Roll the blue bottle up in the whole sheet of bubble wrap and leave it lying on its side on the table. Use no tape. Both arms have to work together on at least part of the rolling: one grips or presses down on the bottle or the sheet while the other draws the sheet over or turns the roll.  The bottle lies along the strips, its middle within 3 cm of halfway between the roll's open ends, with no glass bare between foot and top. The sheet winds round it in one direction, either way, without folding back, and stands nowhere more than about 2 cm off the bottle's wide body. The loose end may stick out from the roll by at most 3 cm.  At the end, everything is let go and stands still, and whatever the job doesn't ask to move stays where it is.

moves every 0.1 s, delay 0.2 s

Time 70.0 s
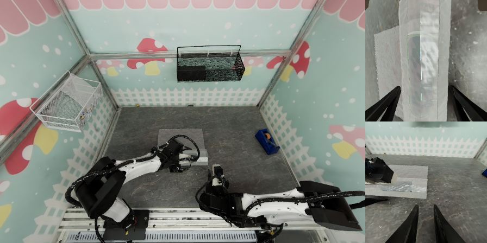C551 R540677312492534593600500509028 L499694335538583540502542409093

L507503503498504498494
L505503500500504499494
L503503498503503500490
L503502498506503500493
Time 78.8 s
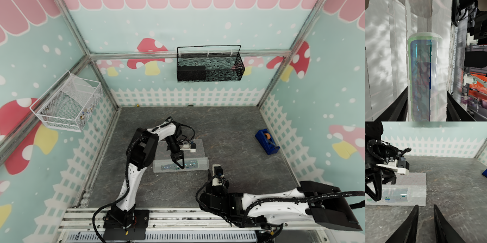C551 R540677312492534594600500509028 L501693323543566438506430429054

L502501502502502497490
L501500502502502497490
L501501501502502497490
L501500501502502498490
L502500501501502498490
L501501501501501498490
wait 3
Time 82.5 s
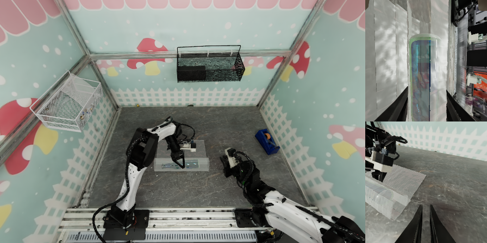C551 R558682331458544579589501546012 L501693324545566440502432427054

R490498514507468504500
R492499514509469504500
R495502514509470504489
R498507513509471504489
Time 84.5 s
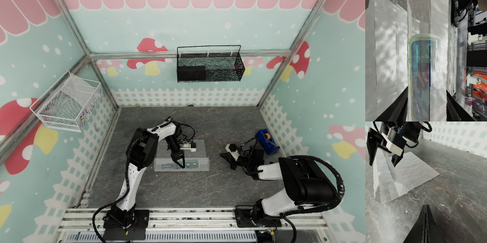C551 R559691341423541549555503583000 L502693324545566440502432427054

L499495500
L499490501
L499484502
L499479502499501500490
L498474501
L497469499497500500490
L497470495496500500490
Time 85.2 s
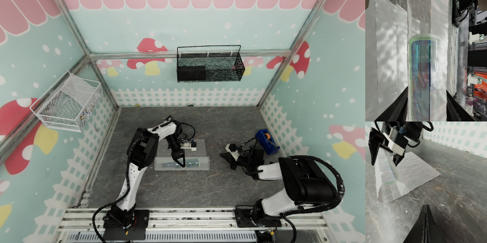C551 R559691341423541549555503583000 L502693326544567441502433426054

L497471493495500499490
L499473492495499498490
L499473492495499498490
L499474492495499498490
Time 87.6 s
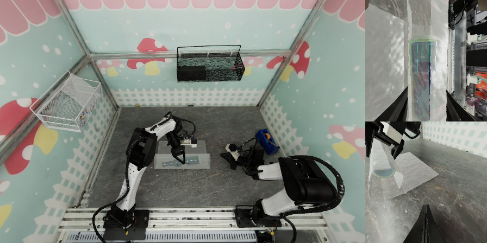C551 R559691341424542550556503583000 L502687327545567441501434425054

L496497492495500503490
L496497492495500503490
L496497492495500503490
L495497492495500503490
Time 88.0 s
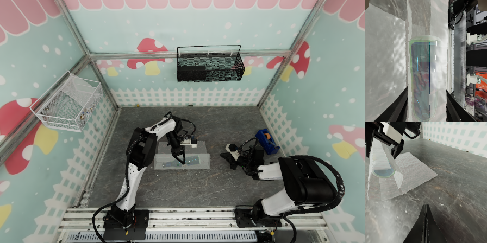C551 R559691341424542550556503583000 L502687327545567441501434425054

L495497493495500503490
L496497493495500503490
L496497492495500503490
L496497493496500503490
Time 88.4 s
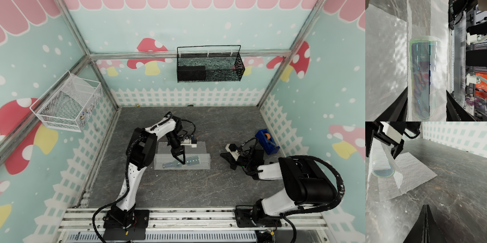C551 R559691341424542550556503583000 L502687327545567441501433425054

L496497493496500503490
L496497493496500503490
L496497493496500503490
L496497493496500503490
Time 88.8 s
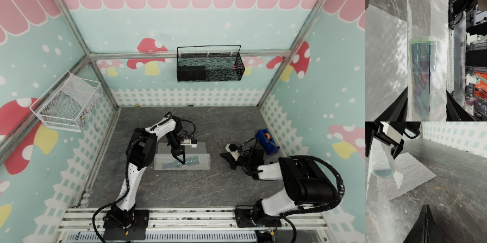C551 R559691341424542550556503583000 L502687327545567441501433426054

L496497494496500502490
L496497494496500502490
L496497494496500502490
L496497493496500502490
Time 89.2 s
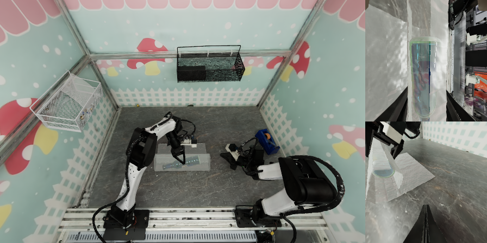C551 R559691341424542550556503583000 L502686327545567441501433426054

L496497493496500502490
L496497493496500502490
L497497494497501502490
L497496494497501502490
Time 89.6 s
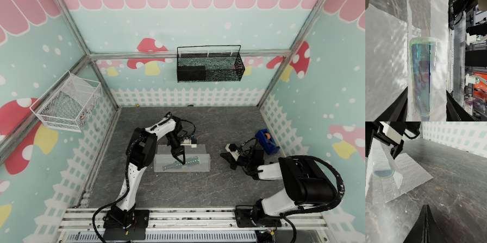C551 R559691341424542550556503583000 L502687327545566440502433426054

L497496495497500502490
L497496495497500502490
L497496495497500502490
L497496495497500502490
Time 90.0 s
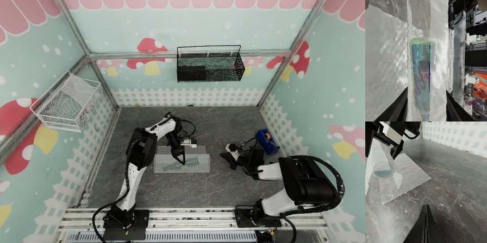C551 R559691341424542550556503583000 L502687327545567440502433426054

L497496495497500502490
L497496495497500502490
L497496495497500501490
L497496495497500501490
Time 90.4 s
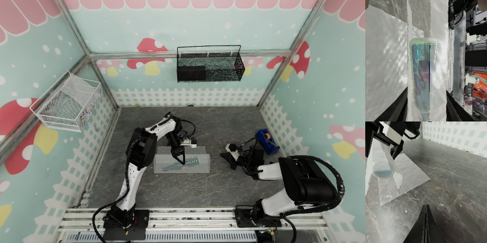C551 R559691341424542550556503583000 L502687327545567440502433426054

L497496495497500501490
L498496494497500501490
L498497498
L497498502498500501490
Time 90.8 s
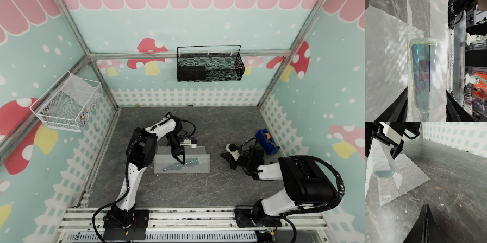C551 R559691341424542550556503583000 L502687327545567440502433426054

L497499506
L497500509
L496505509497500502490
L495512506494501504490
L493519501492501505490
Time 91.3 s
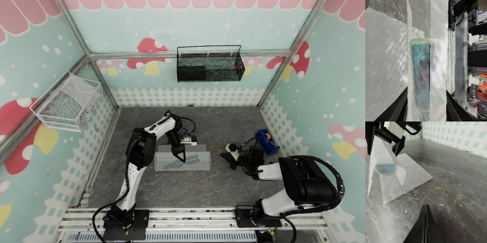C551 R559691341424542550556503583000 L503684331547569445500437422054

L493522499491501505490
L493523498492502504490
L494524500493501503490
L495526500494502502490
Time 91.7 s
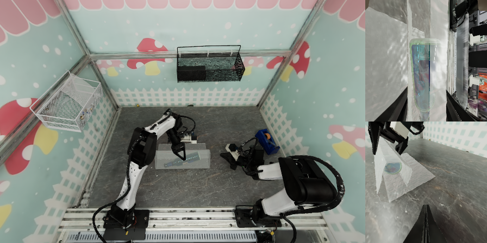C551 R559691341424542550556503583000 L503686332546569444502436423054

L495527501496502502490
L495526501496502502490
L495524501497502502490
L495524501497502502490
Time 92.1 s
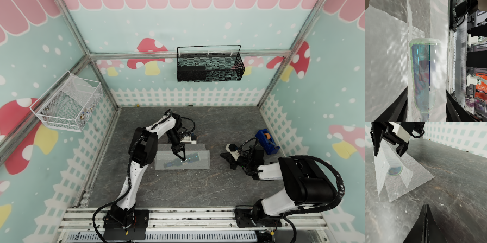C551 R559691341424542550556503583000 L502687332546567442503434425054

L495523501497502502490
L496523502497502502490
L495523502497502502490
L496521501498502502490
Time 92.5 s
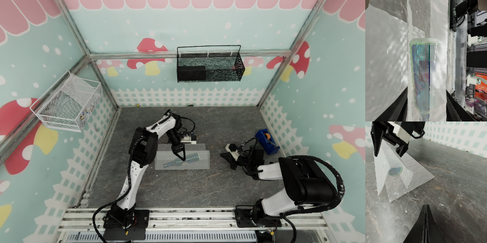C551 R559691341424542550556503583000 L502687332546567442503433426054

L496517501
L497514500
L498511500
L498511501
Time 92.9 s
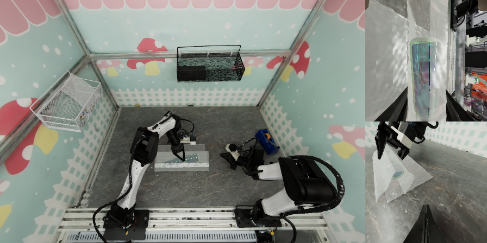C551 R559691341424542550556503583000 L502690333546565440503431428054

L499510501
L499510502
L499510503502501502490
L499510504
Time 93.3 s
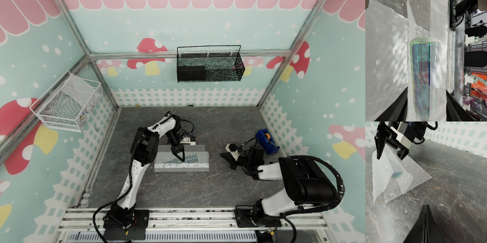C551 R559691341424542550556503583000 L501690332546564439502430428054

L499509504
L499509505503500501490
L499509505503500501490
L499509505503500501490
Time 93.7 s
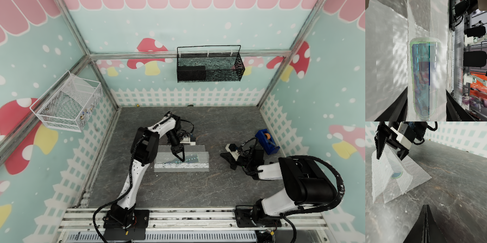C551 R559691341424542550556503583000 L501690332546564438502429429054

L499509505503501501490
L499511505503501501490
L500513506504501501490
L500514506504501501490
L499515507504501501490
L499515507504500501490
L499515508505501501490
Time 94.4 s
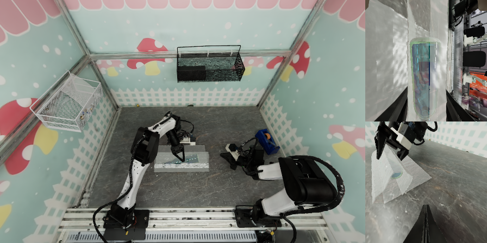C551 R559691341424542550556503583000 L501690332546563437502429430054

L500515508505501501490
L500515508505501501490
L500515508506501501490
L500515508506501501490
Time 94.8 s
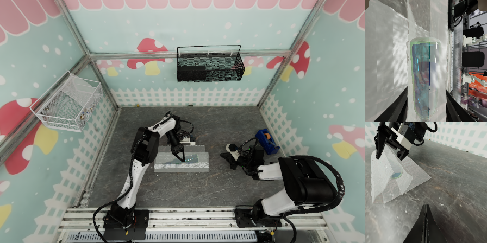C551 R559691341424542550556503583000 L501690331546562437502428431054

L500515508506501501490
L500515508506501501490
L499514509506501501490
L499515509506501501490
L500515509506501501490
L500514508506501501490
L500514509506501501490
L499515509506501501490
L500515509506501501490
L500514509506501501490
L500514509507501501490
L500513504507501501490
L500512500507501501490
L500512497507501501490
L501512500510502501490
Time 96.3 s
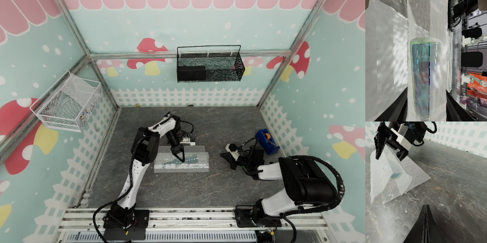C551 R559691341424542550556503583000 L501690330546561435503426433054

L502512504513502501490
L503512506515503501490
L504512508515503500490
L505513510515502500490
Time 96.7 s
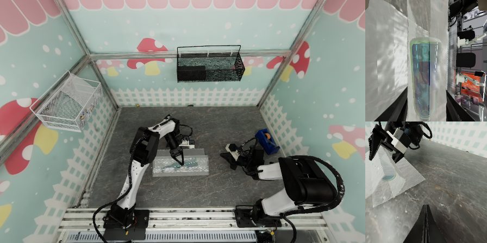C551 R559691341424542550556503583000 L500690325547557432504422437054

L505513512516502500490
L505513514516502500490
L505513515516502500490
L505513516516502500490
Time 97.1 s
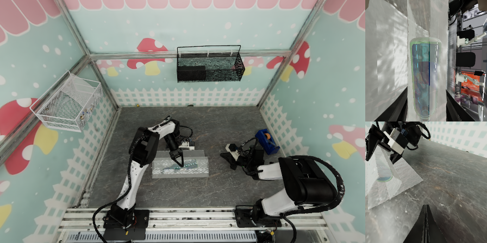C551 R559691341424542550556503583000 L500690323546557432503422437054

L505513516516502500490
L505513516516502500490
L505513516515502500490
L505513516515502500490
L505513516516502500490
L505513516515502500490
L505513516515502500490
L505513516516502500490
L505513516516502500490
L500500500500500500490
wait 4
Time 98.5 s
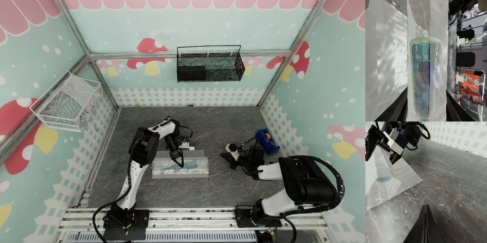C551 R559691341424542550556503583000 L500690323546557432503422438054

hold
L500500501501500500508
hold
hold
hold
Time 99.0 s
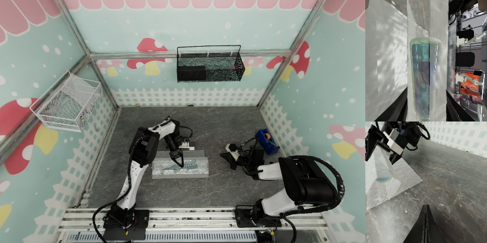C551 R559691341424542550556503583000 L500690323546556431503422438054

hold
L500501501502500500500
L501503500503500500500
L500505500505501500500
L501507499507501500500
L501508502509502500500
L502509505511502500500
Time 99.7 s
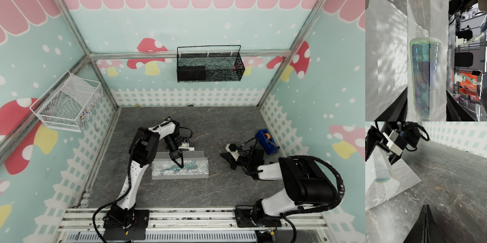C551 R559691341424542550556503583000 L499691322546555430504420440054

L504508508511502499500
L504508509511502499500
L504508509511502499500
L504508509511502499508
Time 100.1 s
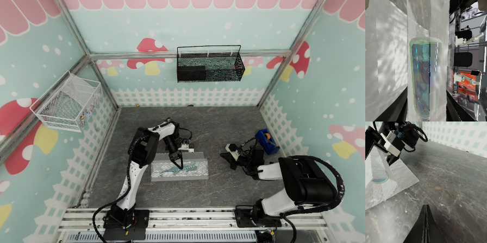C551 R559691341424542550556503583000 L499691320546555430504420440055

L504508509511502499500
L504508509511502499500
L504508509511502499500
L504508510510502499500
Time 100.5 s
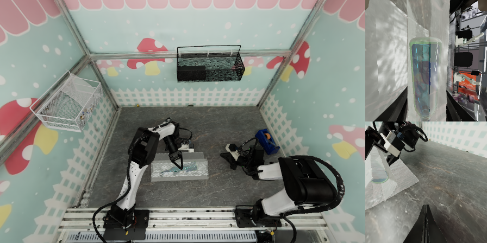C551 R559691341424542550556503583000 L499691320545556430505420440055

L504508510508501498500
L504508510507500497500
L504507510507500497500
L504507510506500497500
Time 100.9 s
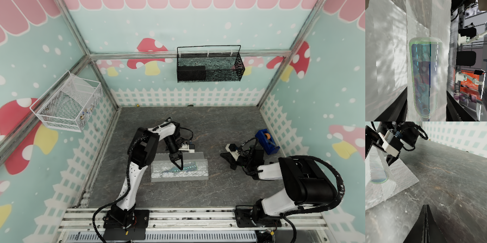C551 R559691341424542550556503583000 L499691320543558431505422437055

L504507510506500497500
L504507510506500497500
L504507510506500497500
L502507507505500497500
L501506504505500497500
L501506502505500497514
L500506500504500497507
L502502500502499496500
L502502501502499496500
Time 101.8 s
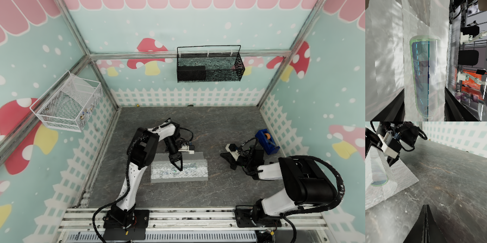C551 R559691341424542550556503583000 L498692319542560432505424435063

L502502502503499497500
L502502502502499497500
L503502502502499497500
L503502503502499497500
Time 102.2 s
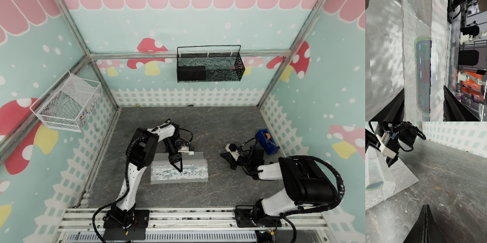C551 R559691341424542550556503583000 L498692318543560432504424435062

L503502503502499497500
L503502503501499497500
L503501503501499497500
L503501503501499497500
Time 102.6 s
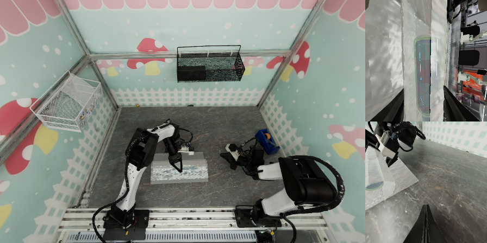C551 R559691341424542550556503583000 L498692318543560433504424435062

L503501503501499497500
L503501503501499497500
L503501503501499497500
L503501503501499497500
L503501503501499497500
L503501503501499497500
L503501503501499497500
L503501503501499497500
L503501503501499497500
L503501503501499497500
L503501503501499497500
L503501503501499497500
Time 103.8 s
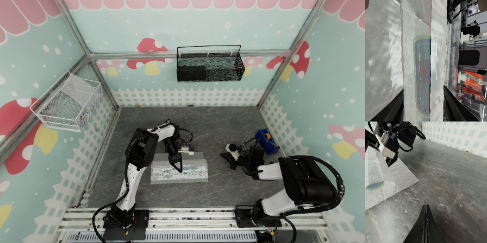C551 R559691341424542550556503583000 L498692318543560433504424435062

L503501503501499497500
L503501502508498497500
L503502501515497498500
L504502500521496498508
L505502503525496498508
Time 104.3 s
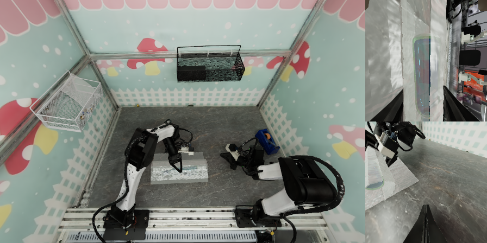C551 R559691341424542550556503583000 L498693317543562434504426433062

L506501506526496498508
L507501509526495498500
L507501510529495498500
L507501512532496497500
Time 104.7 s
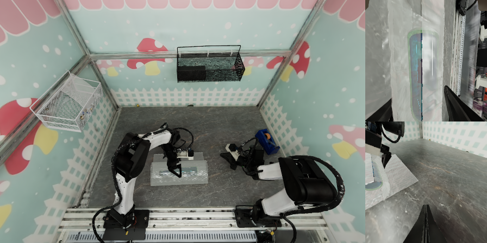C551 R559691341424542550556503583000 L497694314542576451505444417071

L508500513534496497500
L509499514535497497500
L510497514531497496500
L510495513527498495500
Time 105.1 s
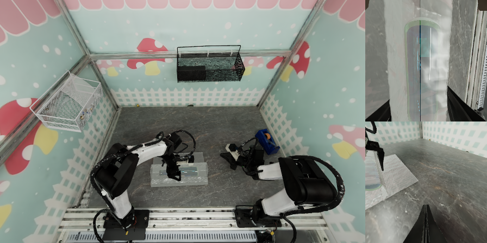C551 R559691341424542550556503583000 L496696313539589478506474404072

L511493512518498494491
L510493508511499495491
L510493506506500494484
L510490505505500493489
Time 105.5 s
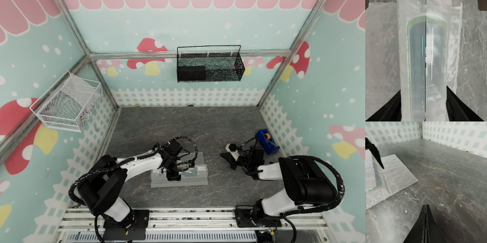C551 R559691341424542550556503583000 L495698315537593503507501400066

L510490505504500493484
L510490504503500493488
L510490504502500493489
L510491504501500493490
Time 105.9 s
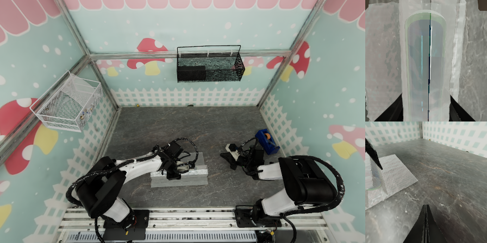C551 R559691341424542550556503583000 L496698315536593507507505400054

L510491504501500494490
L510491504501501494490
L509491503501501494490
L509491503501501494490
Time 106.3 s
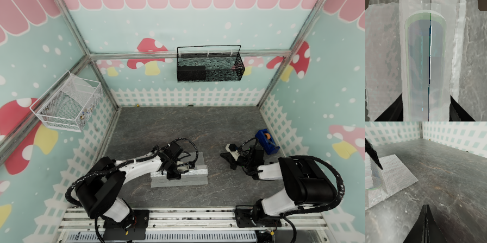C551 R559691341424542550556503583000 L496698315537593508507505400054

L509492502501501495490
L509492502501501495490
L507493501501501496490
L507493501501501496490
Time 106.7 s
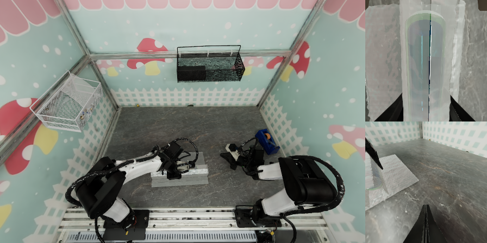C551 R559691341424542550556503583000 L496698315537592508508506400054

L506493501501501496490
L504495501
L502497501
hold
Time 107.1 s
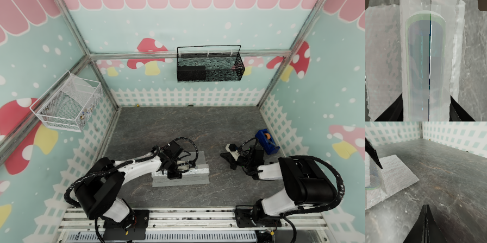C551 R559691341424542550556503583000 L498697316541591508507506400054

hold
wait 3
R478501506498499497500 L499500502494500501490
R456502511496498494500 L499500502488500500490
R444502515495498492500 L500499503483501500490
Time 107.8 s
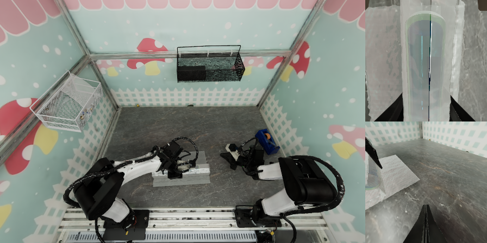C551 R559691341424542549556503583000 L498696316542590508507506400054

R449504521495502492500 L500502502480501500490
R461513520493506492500 L499504497478503501490
R466521515492507492500 L498505492476504501490
R474523512493507493500 L497505489475504500490
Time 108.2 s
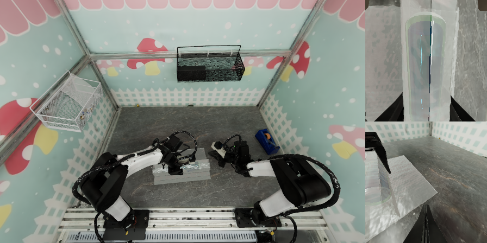C551 R540690343422547542548501588000 L499694320544590500510495401054

R479523511496506495500 L497504488474504500490
R488520511498506497500 L496504486479504500490
R491516510500504498500 L500502485484504499490
R492511509 L504499485489504497490
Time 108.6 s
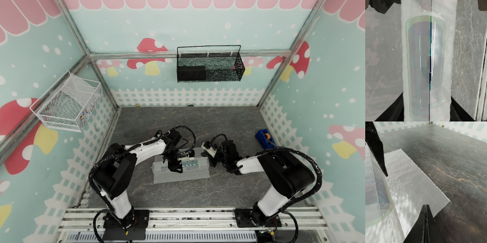C551 R532697344427555540550504586000 L497695321542589485511478403054

R494511508 L506498486490504496490
R494510506 L507498486491504496490
R495510504 L508498486491504496490
R496510502498502498500 L508498485492504496490
